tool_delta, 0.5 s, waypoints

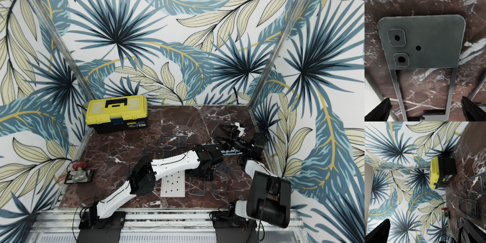R 181 652 451, -80 1 60, 0 100 -2, 93. L 86 845 297, 0 100 -1, 99 -1 -16, 93. Camera 878, 0 78 62, 100 0 0

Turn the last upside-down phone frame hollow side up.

R500500500500500499501 L500498518501501499501
